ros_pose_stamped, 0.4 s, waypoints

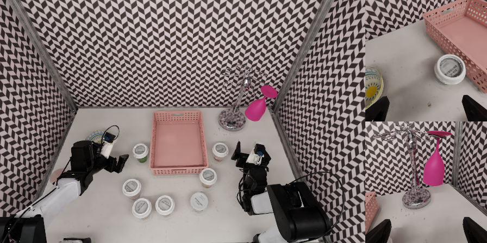R 374 -317 154, 98 -20 0, -20 -98 -7, 94. L 368 237 132, 77 -36 -53, -46 -88 -8, 93. Camera -104 -26 884, 64 -1 -76, -1 -100 1
right_pose: {position: {x: 0.3738, y: -0.3168, z: 0.1537}, orientation: {x: 0.701, y: -0.097, z: 0.705, w: 0.045}}
right_gripper: {position: 0.0936}
left_pose: {position: {x: 0.3676, y: 0.2372, z: 0.1316}, orientation: {x: 0.845, y: -0.227, z: 0.477, w: 0.084}}
left_gripper: {position: 0.0928}

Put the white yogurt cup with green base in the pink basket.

left_pose: {position: {x: 0.3524, y: 0.2040, z: 0.1371}, orientation: {x: 0.858, y: -0.366, z: 0.338, w: 0.127}}
left_gripper: {position: 0.0934}
